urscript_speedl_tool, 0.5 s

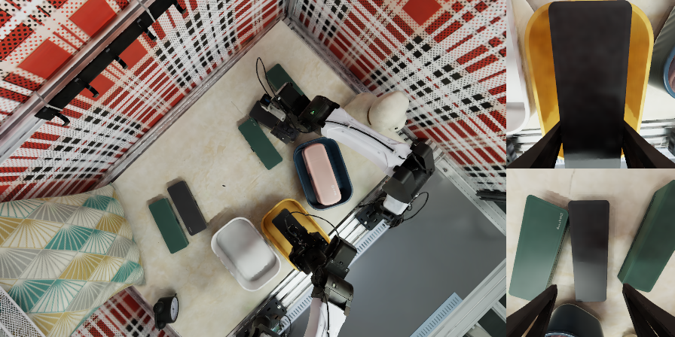R 105 800 185, -19 97 15, 53 -2 85, 86. L 165 787 -222, -14 97 18, 77 -1 64, 68. Camera 882, 0 100 3, 100 0 0

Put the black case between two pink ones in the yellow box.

speedl(in_tool([-0.001, 0.001, -0.001, 0.00, 0.00, 0.00]), a=5) # right
rq_move(2) # right
speedl(in_tool([0.001, -0.001, 0.000, 0.00, 0.01, 0.00]), a=5) # left
rq_move(102) # left
